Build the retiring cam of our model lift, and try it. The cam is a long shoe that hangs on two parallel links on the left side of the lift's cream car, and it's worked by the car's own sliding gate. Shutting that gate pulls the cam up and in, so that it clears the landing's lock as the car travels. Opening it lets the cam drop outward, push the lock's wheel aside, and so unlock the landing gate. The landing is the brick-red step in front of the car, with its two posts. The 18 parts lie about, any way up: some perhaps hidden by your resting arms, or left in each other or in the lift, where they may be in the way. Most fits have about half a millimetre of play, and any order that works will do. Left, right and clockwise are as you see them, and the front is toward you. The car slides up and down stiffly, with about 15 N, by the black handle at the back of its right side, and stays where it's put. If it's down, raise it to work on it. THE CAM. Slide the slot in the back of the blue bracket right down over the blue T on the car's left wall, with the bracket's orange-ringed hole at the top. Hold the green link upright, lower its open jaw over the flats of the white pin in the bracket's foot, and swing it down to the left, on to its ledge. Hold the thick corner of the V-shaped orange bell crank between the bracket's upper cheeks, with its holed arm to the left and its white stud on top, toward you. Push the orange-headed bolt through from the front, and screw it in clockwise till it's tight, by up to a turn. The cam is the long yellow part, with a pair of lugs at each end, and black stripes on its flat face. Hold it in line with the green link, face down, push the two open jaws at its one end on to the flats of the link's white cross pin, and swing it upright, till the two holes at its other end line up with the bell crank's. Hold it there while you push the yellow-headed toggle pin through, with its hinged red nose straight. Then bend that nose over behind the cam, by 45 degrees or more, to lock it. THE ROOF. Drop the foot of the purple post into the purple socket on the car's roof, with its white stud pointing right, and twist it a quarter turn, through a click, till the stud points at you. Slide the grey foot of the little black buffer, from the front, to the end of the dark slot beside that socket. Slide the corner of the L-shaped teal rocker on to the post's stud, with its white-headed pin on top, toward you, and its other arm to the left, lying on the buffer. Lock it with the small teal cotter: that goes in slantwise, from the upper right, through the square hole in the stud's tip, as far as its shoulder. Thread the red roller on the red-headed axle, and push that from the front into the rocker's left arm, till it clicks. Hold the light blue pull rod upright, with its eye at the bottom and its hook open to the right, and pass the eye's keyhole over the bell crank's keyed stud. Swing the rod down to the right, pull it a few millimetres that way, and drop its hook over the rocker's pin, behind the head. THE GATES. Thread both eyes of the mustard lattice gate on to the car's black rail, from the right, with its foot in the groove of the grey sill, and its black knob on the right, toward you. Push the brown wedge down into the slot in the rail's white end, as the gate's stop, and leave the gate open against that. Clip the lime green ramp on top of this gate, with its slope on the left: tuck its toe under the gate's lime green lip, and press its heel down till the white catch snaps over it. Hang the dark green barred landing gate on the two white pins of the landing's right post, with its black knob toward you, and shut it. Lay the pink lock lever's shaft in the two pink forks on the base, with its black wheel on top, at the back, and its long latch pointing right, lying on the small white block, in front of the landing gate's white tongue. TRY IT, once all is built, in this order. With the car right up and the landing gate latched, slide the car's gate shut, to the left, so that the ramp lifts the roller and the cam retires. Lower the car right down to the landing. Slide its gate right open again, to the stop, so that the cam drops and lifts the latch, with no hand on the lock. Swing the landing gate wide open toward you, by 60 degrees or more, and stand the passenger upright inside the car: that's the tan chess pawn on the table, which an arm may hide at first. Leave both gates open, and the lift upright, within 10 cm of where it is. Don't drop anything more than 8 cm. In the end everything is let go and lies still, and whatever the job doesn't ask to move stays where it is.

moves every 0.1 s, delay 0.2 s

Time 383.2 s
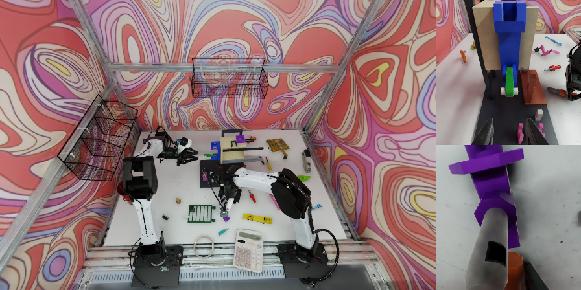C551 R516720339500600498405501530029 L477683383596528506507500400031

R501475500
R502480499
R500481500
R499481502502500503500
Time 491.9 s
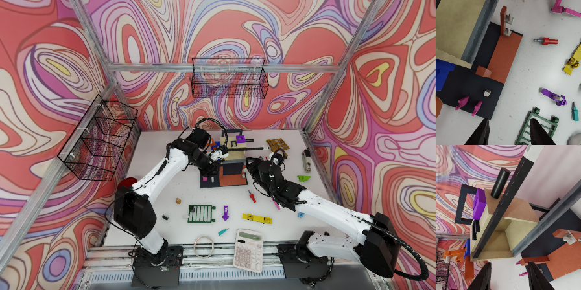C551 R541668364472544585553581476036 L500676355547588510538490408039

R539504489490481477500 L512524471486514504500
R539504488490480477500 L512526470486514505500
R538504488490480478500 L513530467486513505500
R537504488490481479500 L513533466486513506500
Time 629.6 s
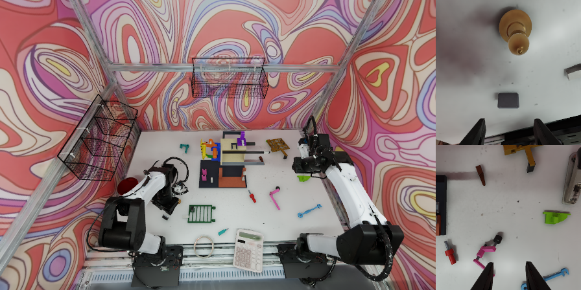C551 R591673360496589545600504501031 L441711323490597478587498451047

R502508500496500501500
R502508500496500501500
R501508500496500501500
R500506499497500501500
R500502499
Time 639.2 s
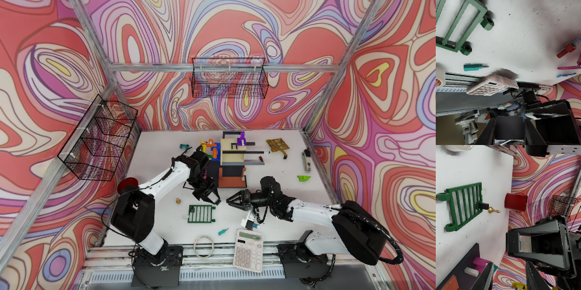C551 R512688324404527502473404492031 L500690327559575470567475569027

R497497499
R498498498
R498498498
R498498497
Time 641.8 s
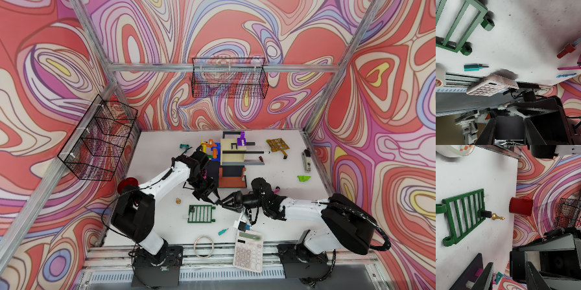C551 R504691323405531500469405496031 L500690327559575470567475569027

R493493506
R495492505502501503500 L502499499
R496493505 L502498499
R496494504 L502498499
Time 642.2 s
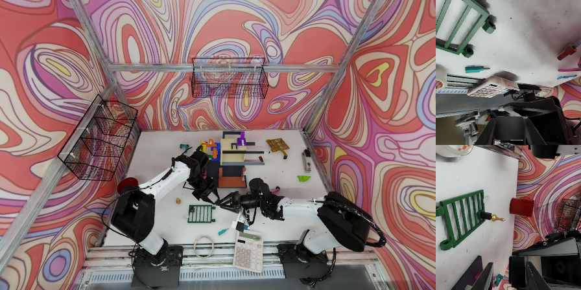C551 R503692323405531500469405496031 L500691327558576471568475569027

R497495503 L502499499
R497495503 L501499499
R498496502
R499498501
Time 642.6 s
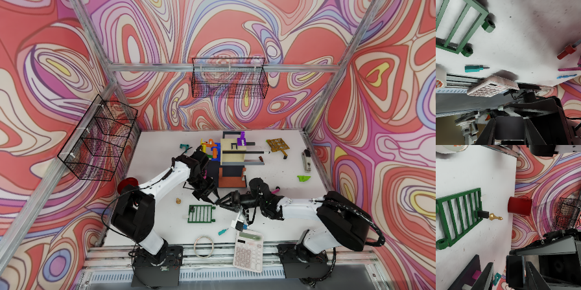C551 R502690324405530501470405495031 L500690327558576470568475569027

hold
hold
hold
R500500500499500499468
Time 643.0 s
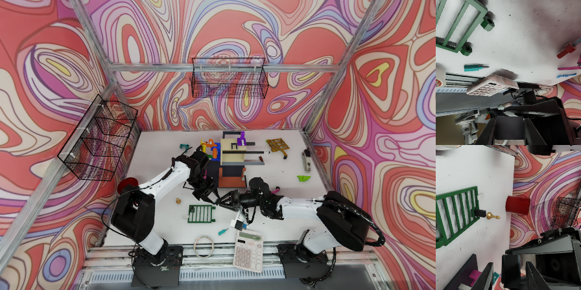C551 R502690324404529501471404495031 L500690327559575470567475569027

R500500500499500499468
R500501500499500499488
R501501500499500499488
R501501500499500499488
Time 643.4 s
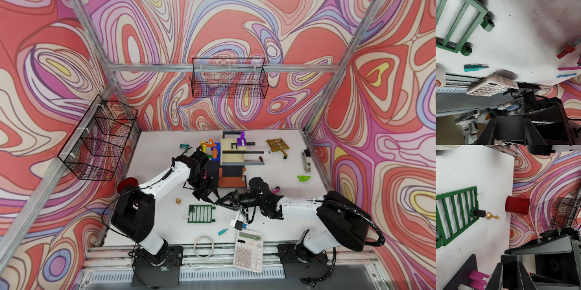C551 R502690324404529501471404495013 L500690327559575470567475569027

hold
hold
hold
hold
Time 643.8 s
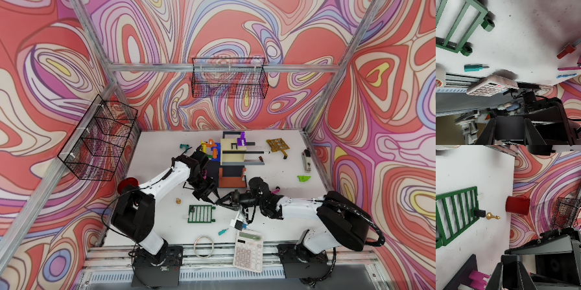C551 R502690324404529501471405495013 L500690327559575470567475570027

L500500500500500500514
L500500500500500500512
L500500500500501500511
L500500500
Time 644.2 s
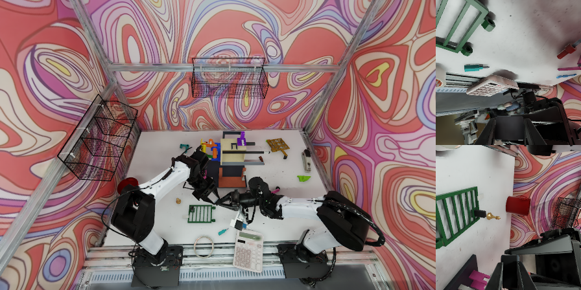C551 R502690324405531500469405496013 L500690327559575470567475570038

R499496501
R499496501
R499496501
R500497501
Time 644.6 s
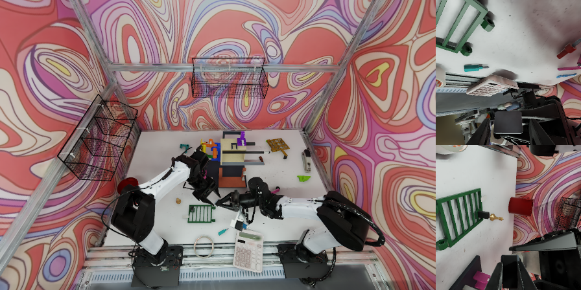C551 R502691324405531500469405497014 L500690327559575470567475569038

R499496501
R499497500
hold
hold
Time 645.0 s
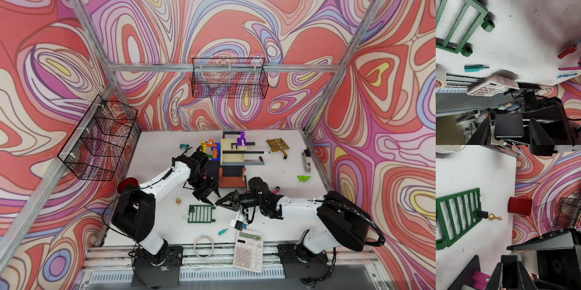C551 R502690324405530500470405496014 L500691327558575470568475569038

hold
L501498501
hold
hold
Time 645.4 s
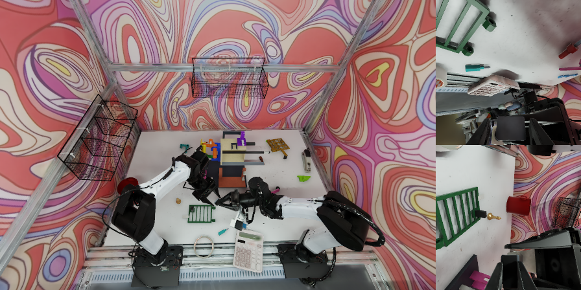C551 R502690324405530500470405496014 L500691326558575469568476569038

hold
hold
L496494502
L491489504
L486482507
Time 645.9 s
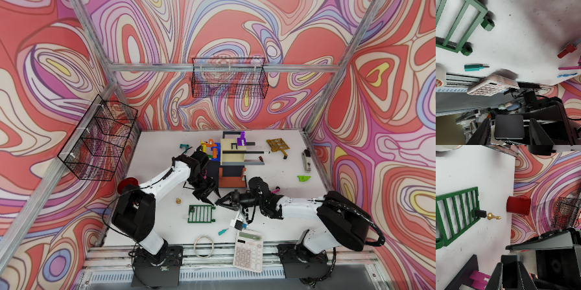C551 R502690324405530500470405496014 L500690327558575469568475569038

L482480508
L481480507
L481483504
L486490500
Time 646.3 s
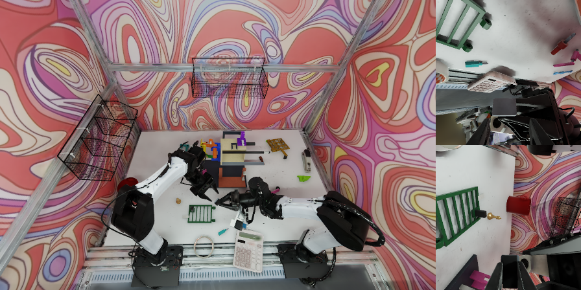C551 R502690324405530500470405496014 L497683330559575471567473569038

L490496497
L494500496
L496501498
L497501499
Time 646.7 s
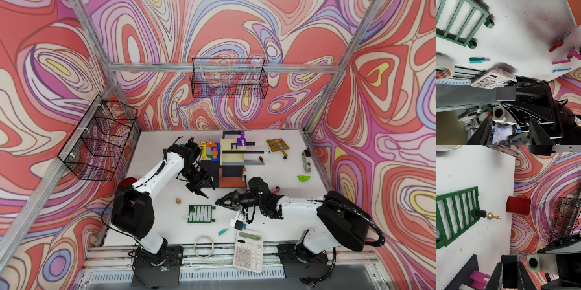C551 R502690324405530500470405496014 L494681330559575470568474568038

L497501500
L497501501
L498501501
hold
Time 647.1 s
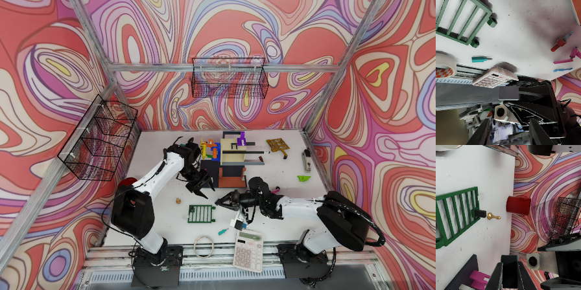C551 R502690324405530501470405495014 L493681330558575469568475569038

hold
hold
L489500504504502503500
L479500508509504506500
L467498514514507510500
